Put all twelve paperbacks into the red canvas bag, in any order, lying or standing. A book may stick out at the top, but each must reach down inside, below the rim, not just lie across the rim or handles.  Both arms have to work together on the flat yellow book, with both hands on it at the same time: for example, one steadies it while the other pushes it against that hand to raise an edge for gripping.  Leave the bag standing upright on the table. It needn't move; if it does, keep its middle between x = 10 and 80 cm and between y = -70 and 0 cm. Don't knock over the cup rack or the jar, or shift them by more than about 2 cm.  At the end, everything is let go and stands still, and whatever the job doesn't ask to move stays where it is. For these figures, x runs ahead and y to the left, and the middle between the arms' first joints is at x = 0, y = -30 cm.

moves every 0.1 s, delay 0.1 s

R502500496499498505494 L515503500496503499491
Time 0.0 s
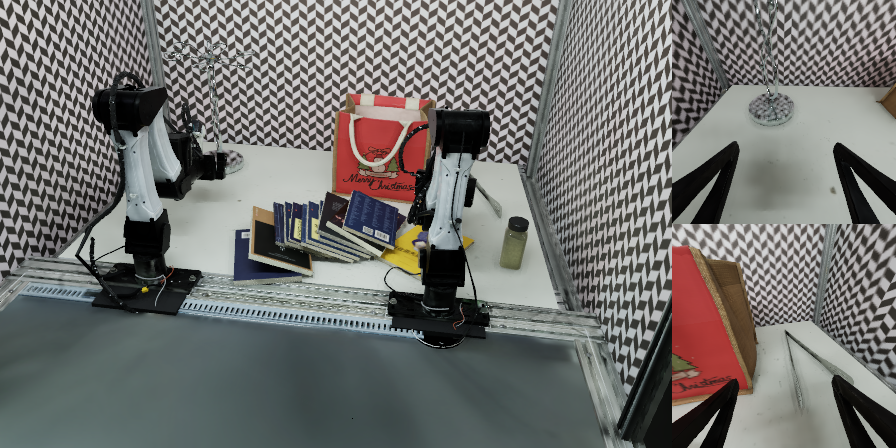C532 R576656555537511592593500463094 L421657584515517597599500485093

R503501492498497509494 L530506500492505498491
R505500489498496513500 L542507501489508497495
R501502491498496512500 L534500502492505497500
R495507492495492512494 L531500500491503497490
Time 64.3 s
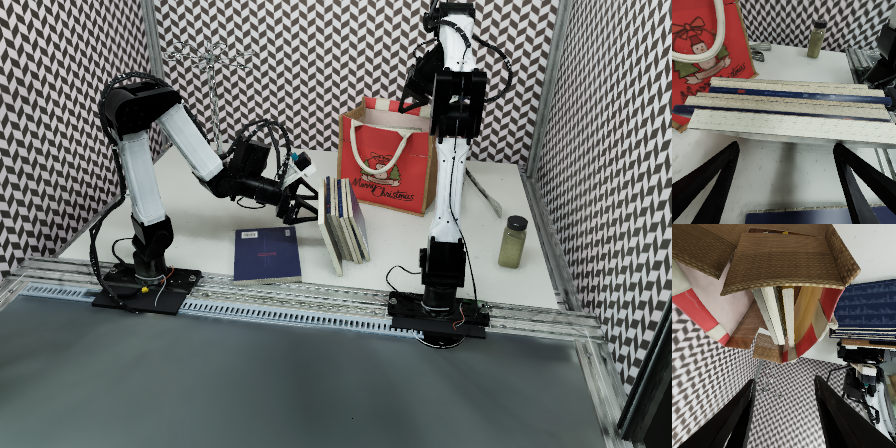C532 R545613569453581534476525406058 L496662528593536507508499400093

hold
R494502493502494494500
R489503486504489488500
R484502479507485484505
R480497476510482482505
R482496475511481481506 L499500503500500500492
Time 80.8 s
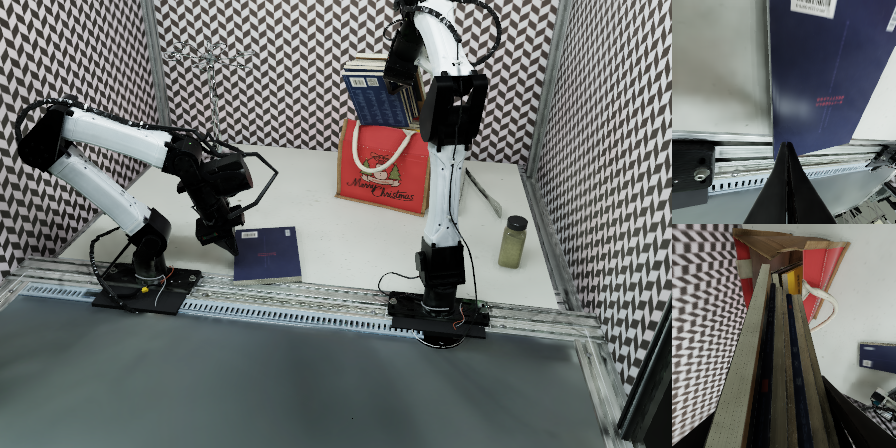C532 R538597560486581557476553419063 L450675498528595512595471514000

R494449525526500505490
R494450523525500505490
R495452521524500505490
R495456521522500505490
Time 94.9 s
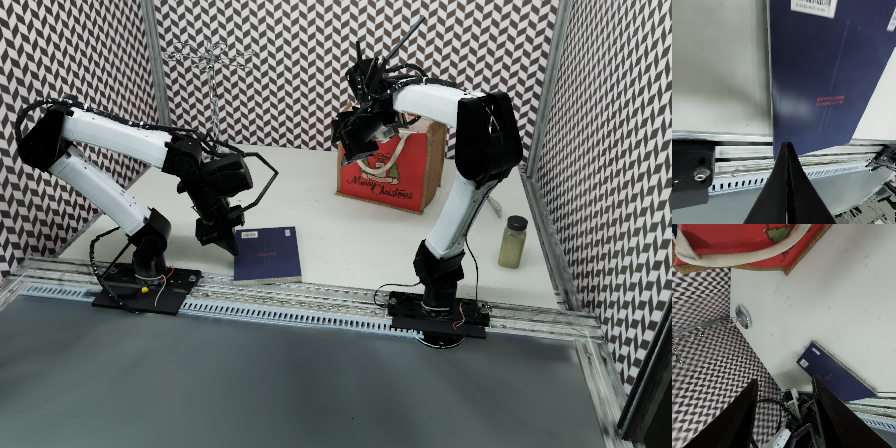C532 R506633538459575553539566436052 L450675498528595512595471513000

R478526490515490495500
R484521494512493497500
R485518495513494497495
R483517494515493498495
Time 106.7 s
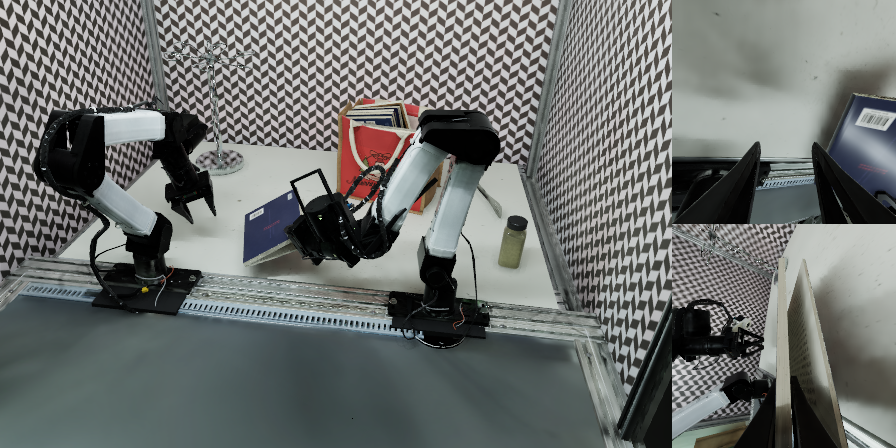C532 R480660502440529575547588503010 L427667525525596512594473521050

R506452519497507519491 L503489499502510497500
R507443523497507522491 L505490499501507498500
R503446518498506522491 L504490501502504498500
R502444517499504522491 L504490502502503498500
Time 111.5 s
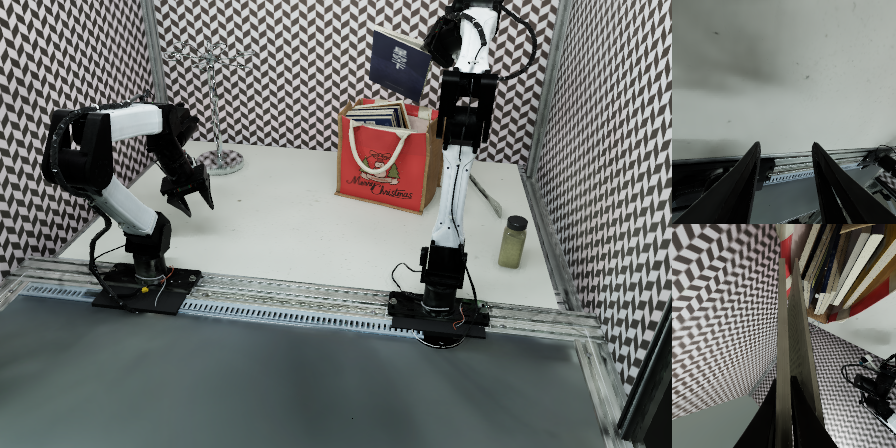C532 R553585573447548570461560430010 L427664525529595511595470512050

R503480507506497505491
R502481505506498505491
R501480505506497505491
R502481506506498505491
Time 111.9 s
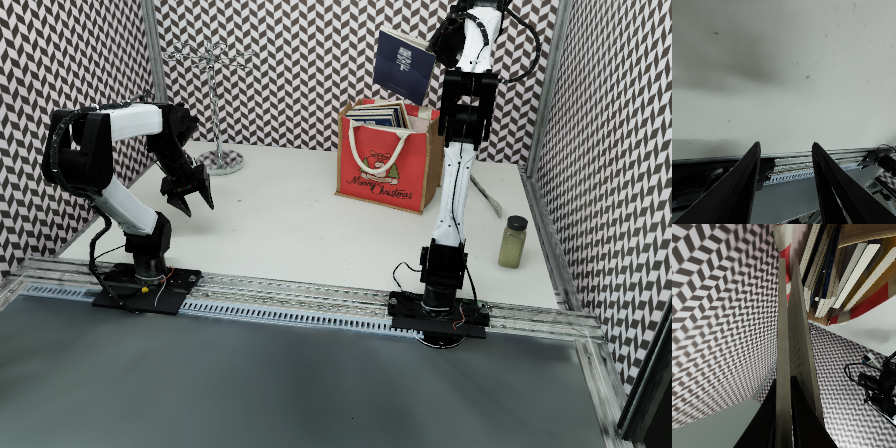C532 R555587575446549569459556428010 L427664525529595511595470512050

R502481507506498505491
R500481505507498504491
R498480504508497504491
R496478503509497503491
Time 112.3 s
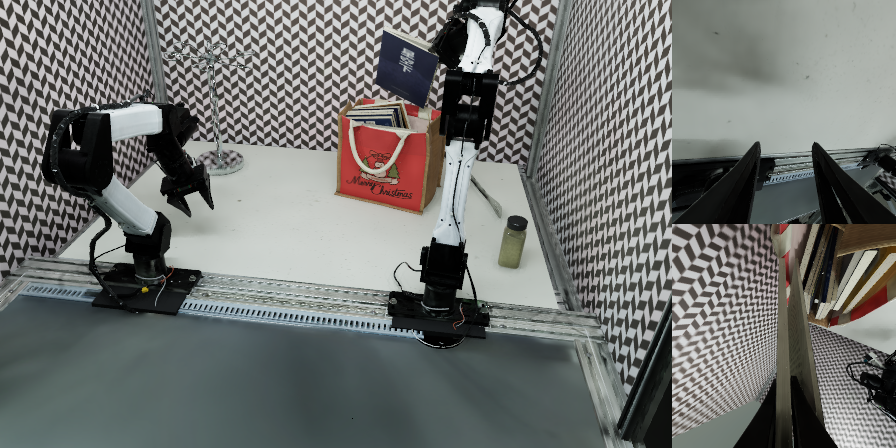C532 R557588576446549568457554427010 L427664525529595511595470512050

R496477502509497503491
R496477503509497503491
R496477503509497503491
R497480503508497502491
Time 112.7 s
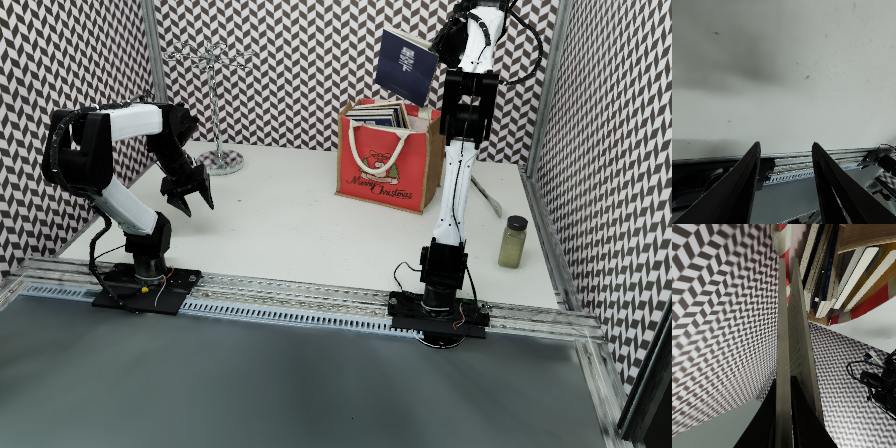C532 R557586576445548568457554427010 L427664525529595511595470512050

R498485503507498501491
R500491504505499500491
R501496504
R501499502
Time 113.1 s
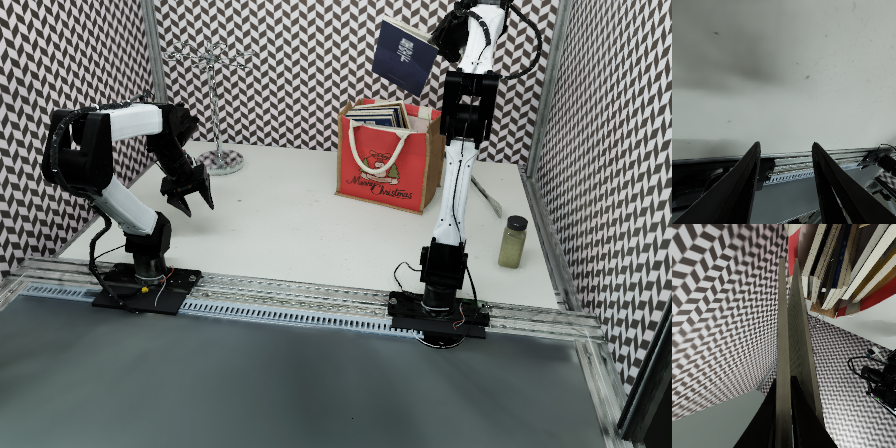C532 R556582577442543570458557430010 L427664525529595511595470512050

hold
hold
hold
R501502500
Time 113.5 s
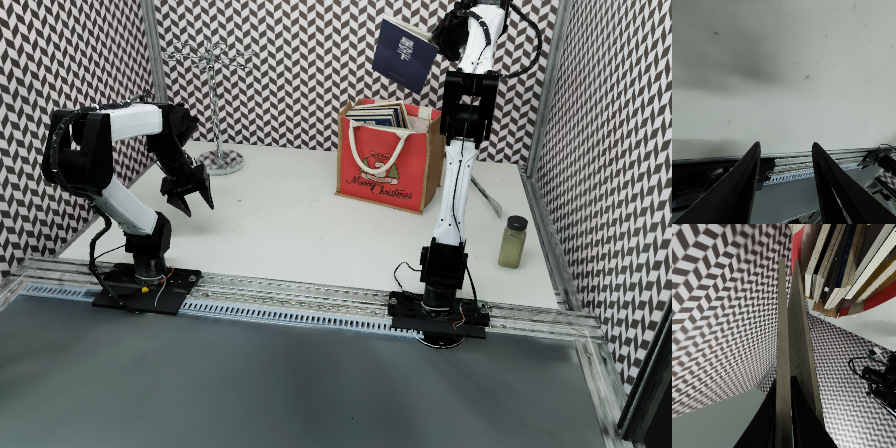C532 R556582577442542570458558430010 L427664525529595511595470512050

R501502500
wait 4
R503507504497501502491
R505512507494500503491
R506518509492500504491
R505519509491500505491
R501513502493499504491
R498507498494499504491
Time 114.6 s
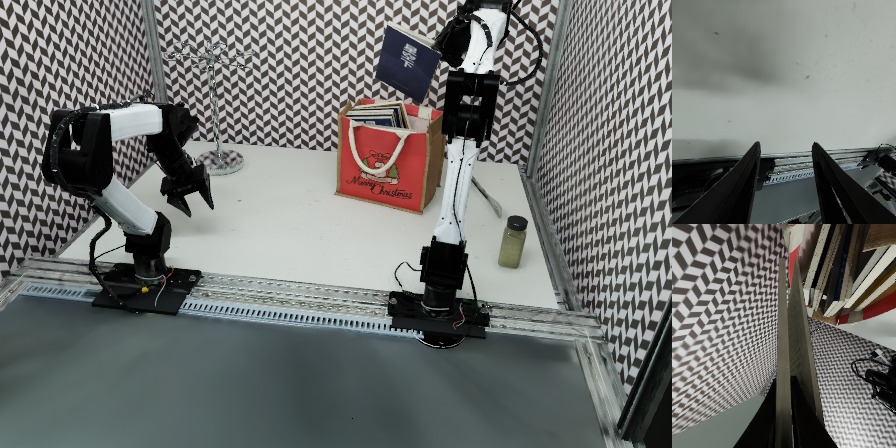C532 R559588581443545568456553427010 L427664525529595511595470512050

R497503496496499504491
R496501496496499504491
R495503494495499505491
R494505493494498505491
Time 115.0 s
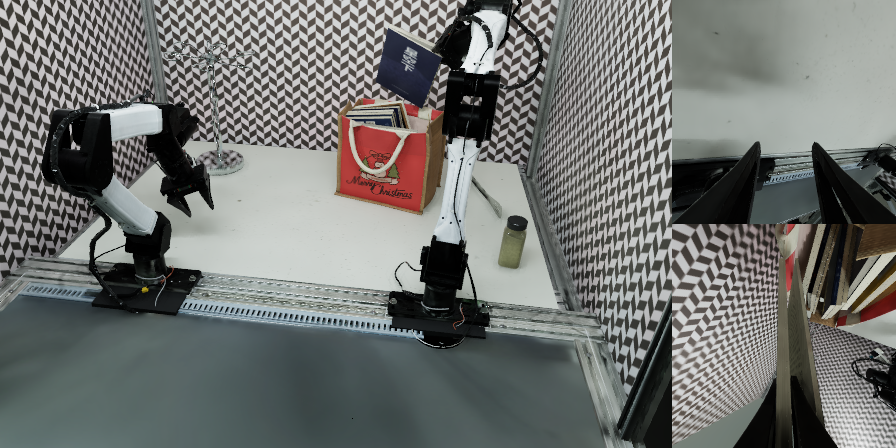C532 R559589582442547567455550426010 L427664525529595511595470512050

R495506494494498506491
R496508496493498506491
R497508497493499506491
R497507497494499505491
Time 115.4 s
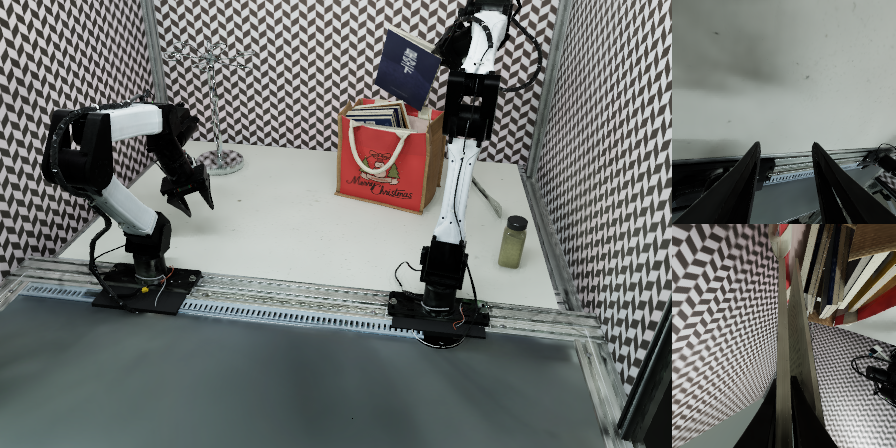C532 R559591581441547566454547425010 L427664525529595511595470512050

R496502495496499504491
R495499494497498504491
R495499494497498504491
R495499494497498504491
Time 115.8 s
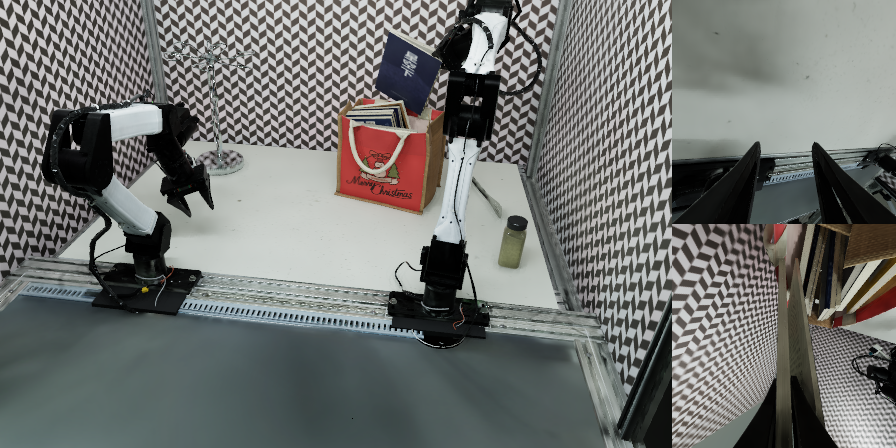C532 R560592582441548565453544424010 L427664525529595511595470512050

R495499495498499503491
R495499496498499503491
R495500496498498502491
R496500496499498502491
R496500497
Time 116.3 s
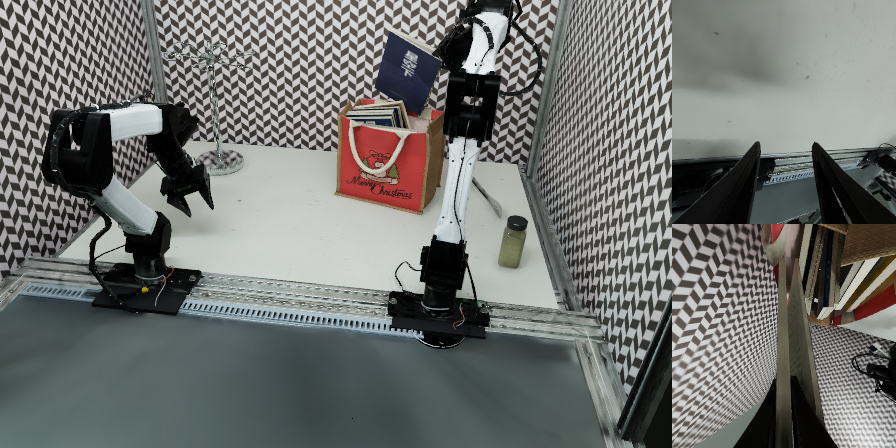C532 R560592581440548564453543423010 L427664525529595511595470512050

R496500497
R497501497
R497501498
R497501498
R497501498
R497501498
R497501498
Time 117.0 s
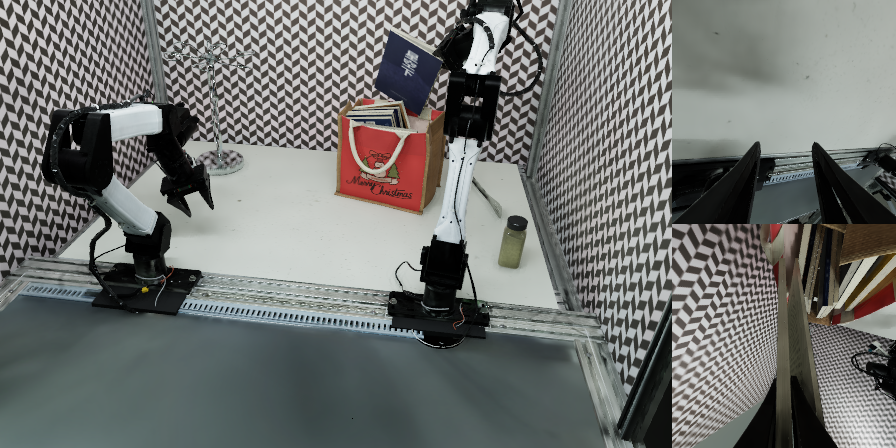C532 R560592581439548564453543423010 L427664525529595511595470512050

R497500498
R498500498
R498500498
R498500498
R498500498
R498500498
R498499498
R498499498
R498499499
R499499499
hold
R501507502497501501491
R503514506495501502491
R507524512493501504491
R510534517490501505491
R513545522488500507491
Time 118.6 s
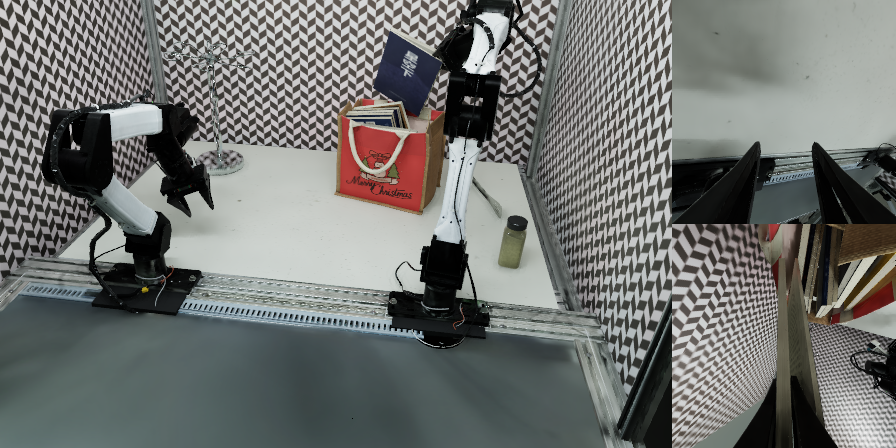C532 R560592581438547563453542423010 L427664525529595511595470512050

R516552525486501507491
R516545521488501505491
R517540516489502504491
R516533512491502503491
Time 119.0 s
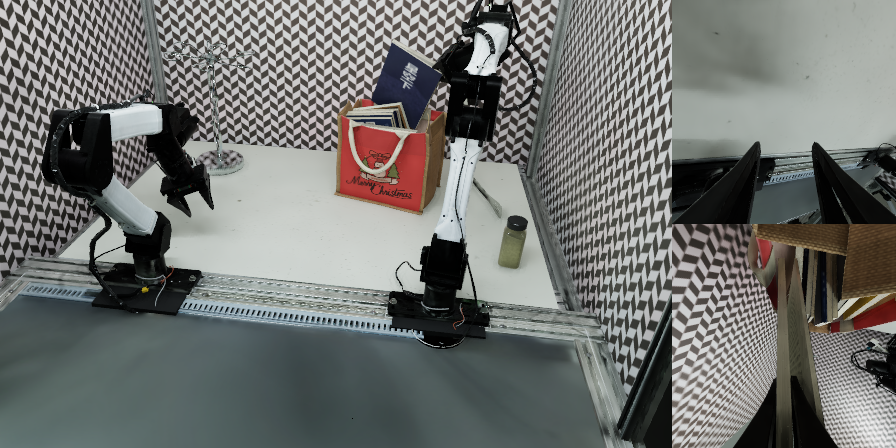C532 R561602587435548558452533419010 L427664525529595511595470512050

R515532510491503504491
R514531509491503503491
R514533509491503503491
R514534509491503503491
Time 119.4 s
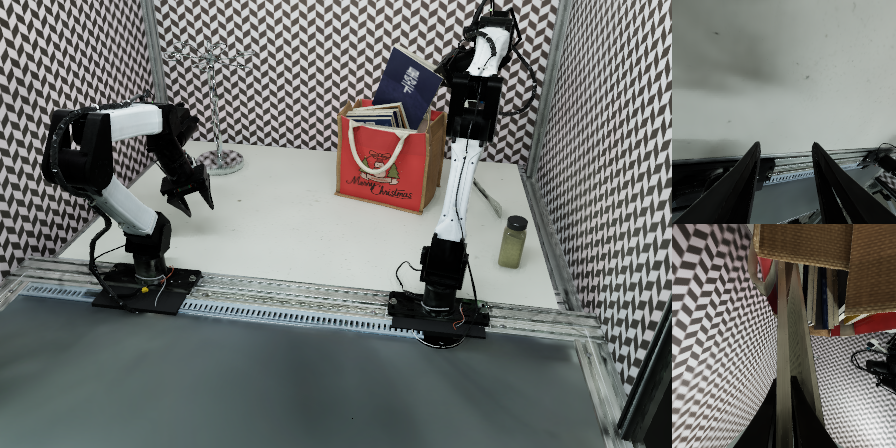C532 R562604588434548557452532418010 L427664525529595511595470512050

R514537510490503503491
R513538510490503502491
R512540511489503502491
R513542511489503502491
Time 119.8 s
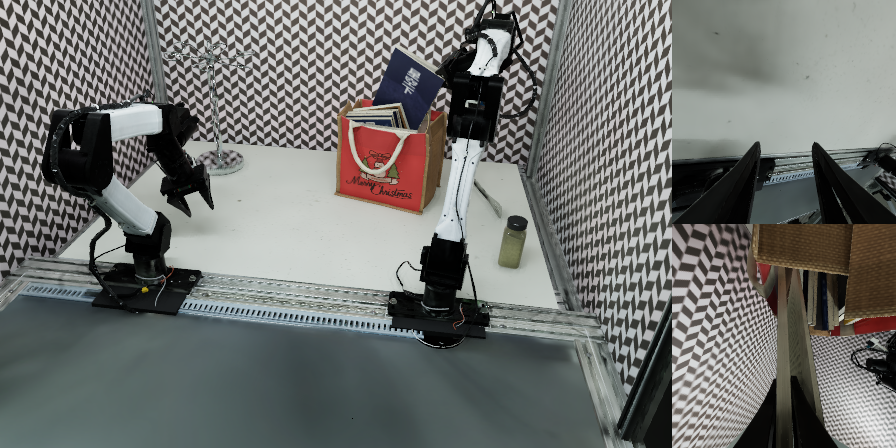C532 R563605588433547557452531418010 L427664525529595511595470512050

R512541511489503501491
R512540511489504501491
R511539511489504501491
R511539510489504501491
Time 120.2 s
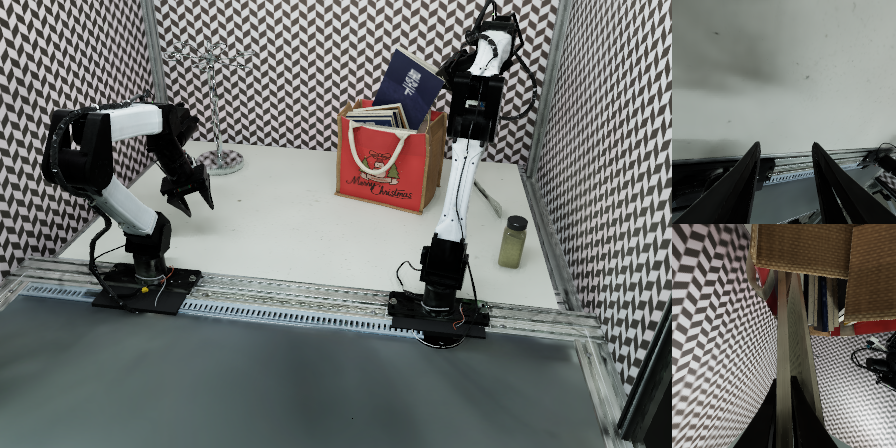C532 R563606588432546557452530418010 L427664525529595511595470512050

R511538510490503500491
R510538510490503499491
R510537510490503499491
R510537510490503499491
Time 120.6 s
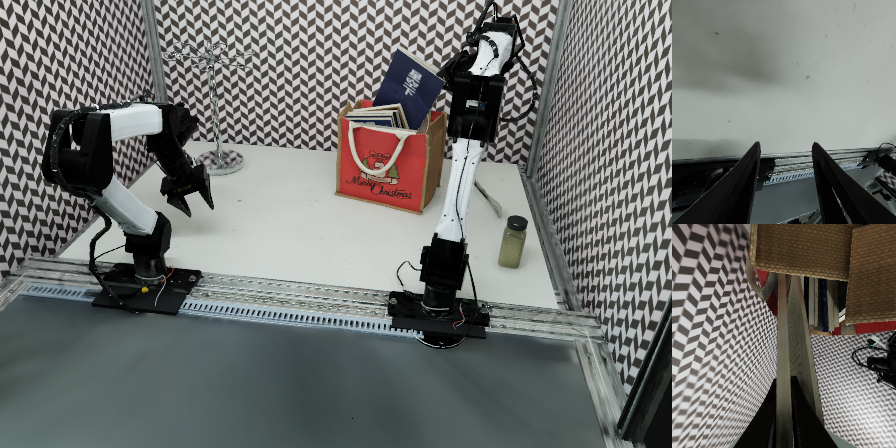C532 R564607588431545557451529418010 L427664525529595511595470512050

R509536509490503499491
R509535509490503499491
R509535509490503498491
R508534509490503498491
R508534509490503498491
R508534509490503498491
R508534509490503498491
R508534508490503498491
R508534508490503498491
R508534508490503498491
R508534508490503498491
R508534508490503498491
R508533508491503498491
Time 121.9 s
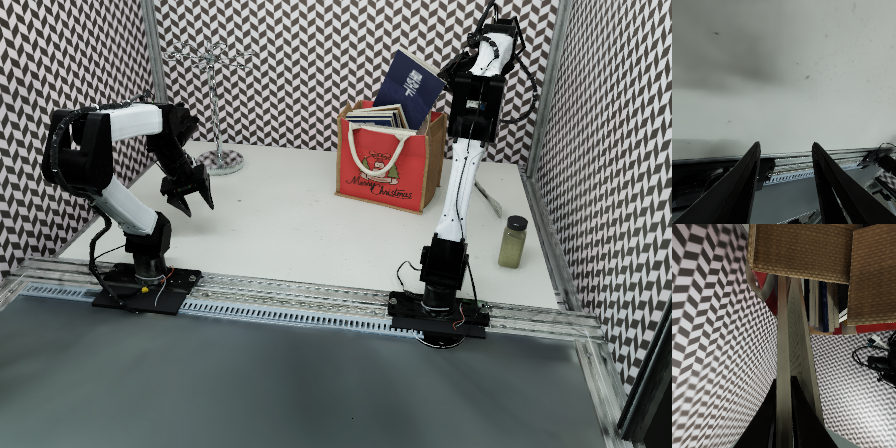C532 R564607589431545557451528418010 L427664525529595511595470512050

R508533508491503498491
R508533508491503498491
R507532508491503497491
R507532508491503497491
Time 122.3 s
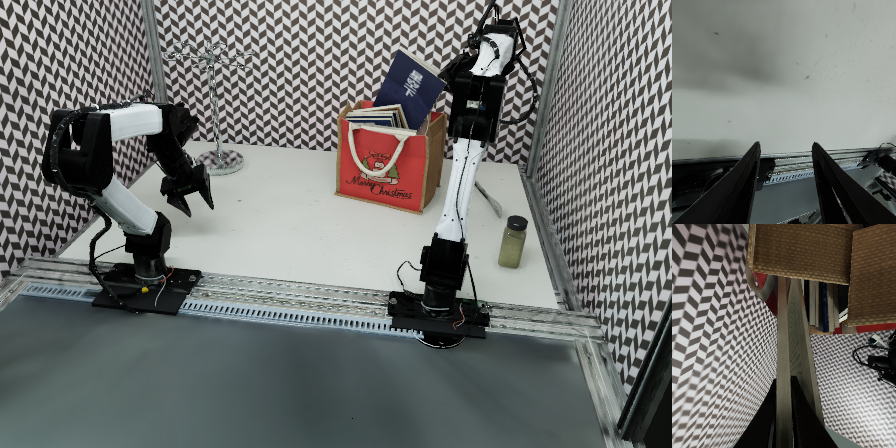C532 R564608589431545557450528418010 L427664525529595511595470512050

R507532507491503497491
R507532507491503497491
R507532507491503497491
R507531507491503497491
R507531507491503497491
R507531507491503497491
R507531507491503497491
R507531507491503497491
R507531507491503497491
R507531507491503497491
R507530507491503497491
R507530507491503497491
R506530506491503497491
R506530506491503497491
R507530506491503497491
R507530506491503497491
R500500500500500500491
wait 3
R501501501500500500514
R501501502500500500505
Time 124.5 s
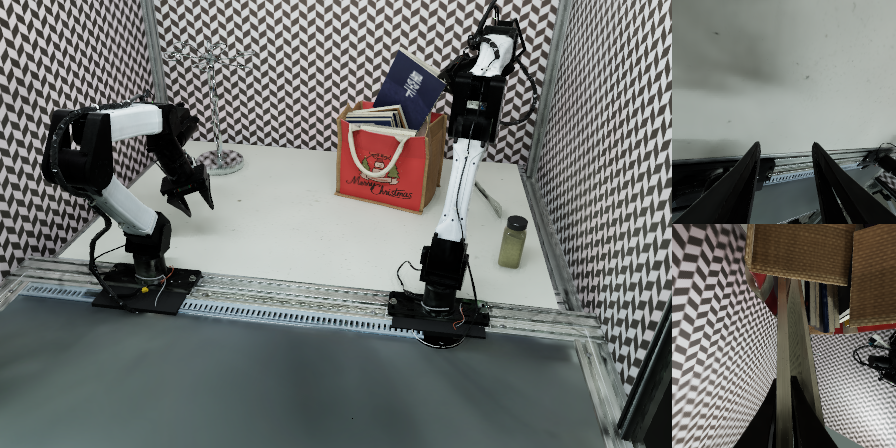C532 R564608589430545556450527418010 L427664525529595511595470512050

R502500503500500499508
R509496507504502496500
R511491506506502495500
R511487504507503495500
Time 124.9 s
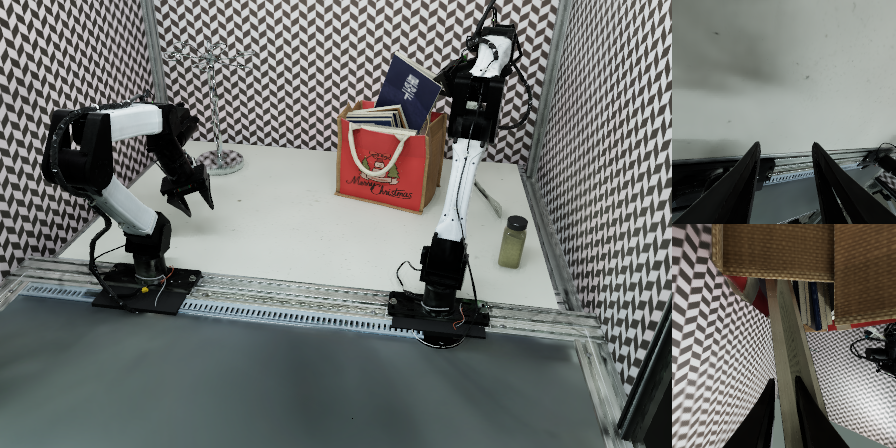C532 R562609588427544553451520415019 L427664525529595511595470512050

R511481502509503494500
R512475500510503494500
R512469498513503494500
R512462496515503494500
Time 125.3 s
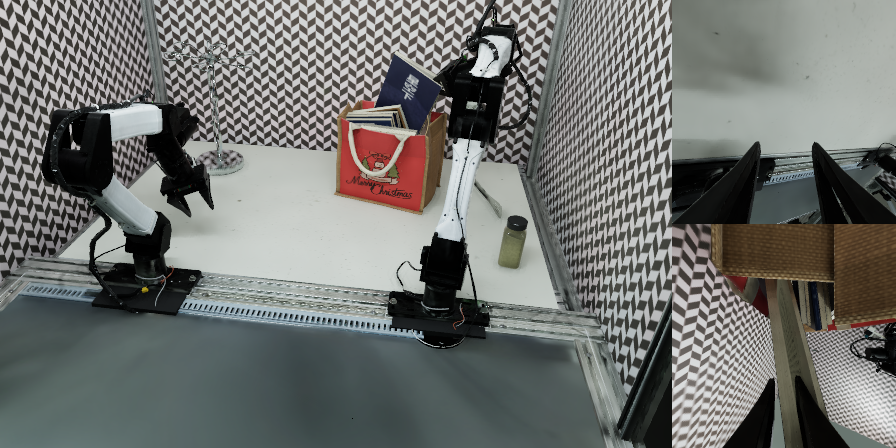C532 R562609588427544552451520415019 L427664525529595511595470512050

R512455493517503494500
R512448490519503494500
R511439487522502493500
R511430484526502493500
R511430484526502493500
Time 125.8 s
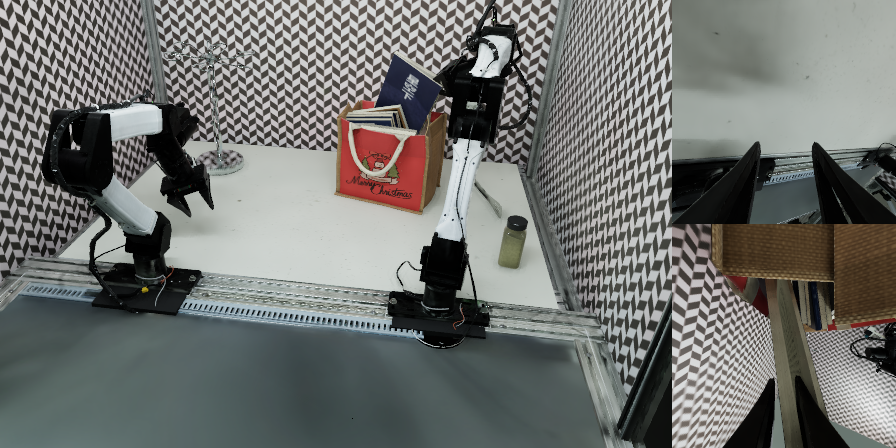C532 R562609588427544553451520415019 L427664525529595511595470512050

R511434485525502493500
R509445489522502493500
R510456494519502493500
R511463496517503492500
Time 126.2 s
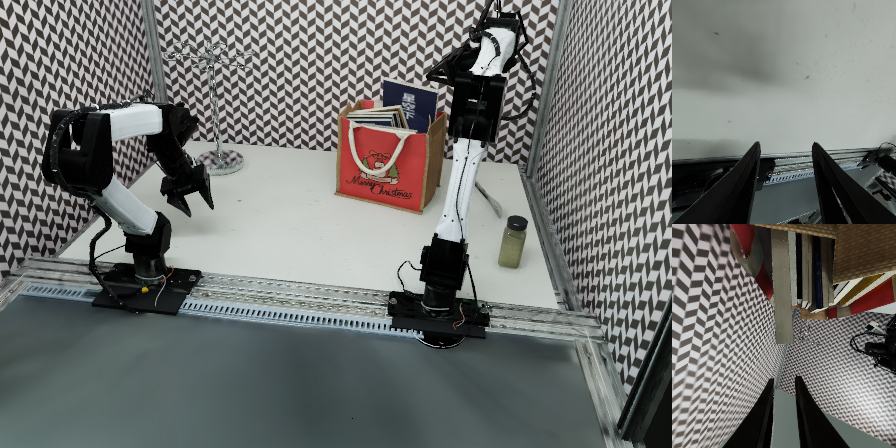C532 R562600585427539556451526417019 L427664525529595511595470512050

R511465497517503492500
R510467496515503492500
R506474497512502494500
R503486500507501496500
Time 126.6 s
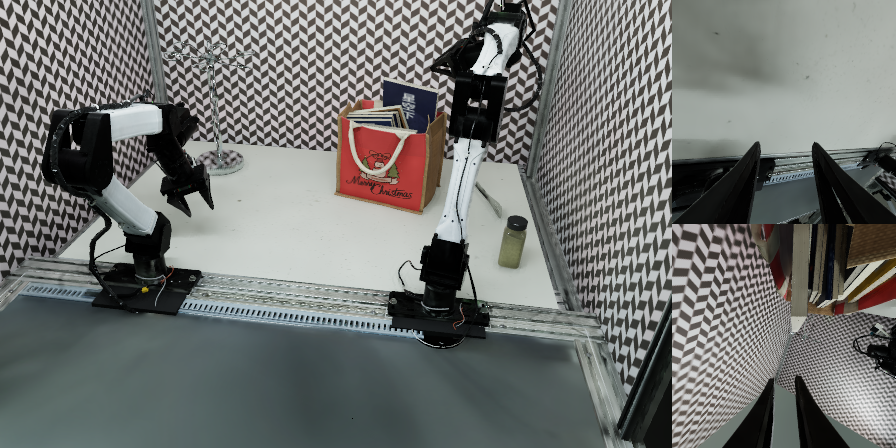C532 R564593584429536561450536421019 L427664525529595511595470512050

R502499503503500498500
R502507505
R502508504
R502509504
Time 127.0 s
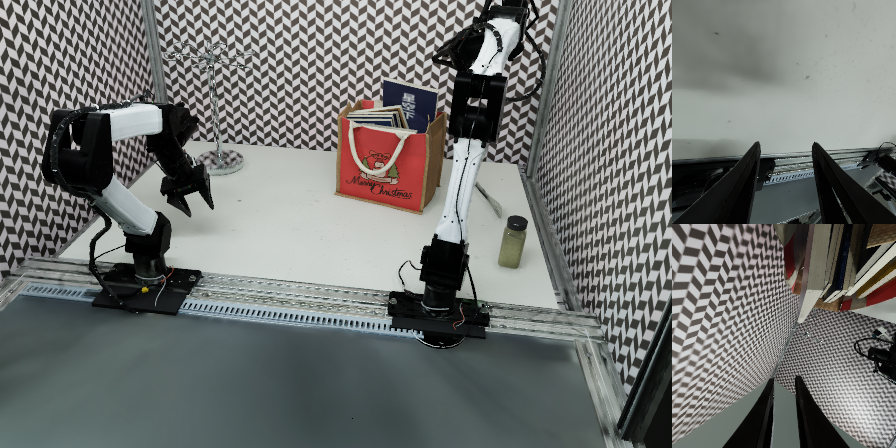C532 R564589583431534564451543424019 L427664525529595511595470512050

R502509503
R502509503
R502508503
R502507503
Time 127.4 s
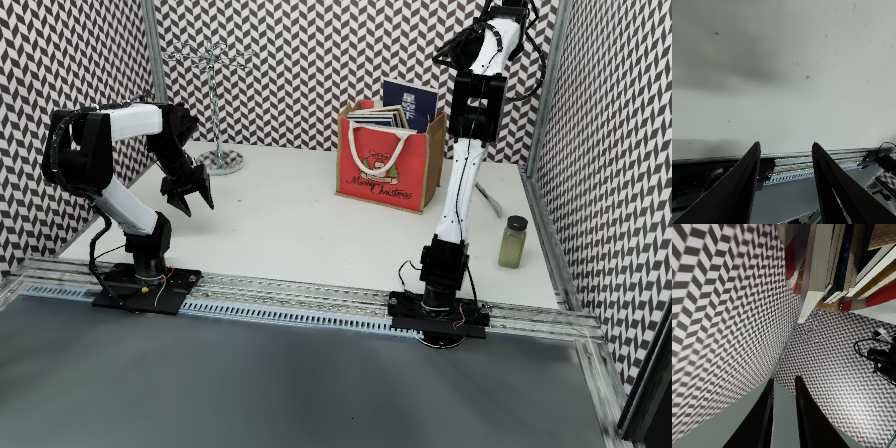C532 R564589583431534564451543424019 L427664525529595511595470512050

R502506502
R501504501
hold
hold
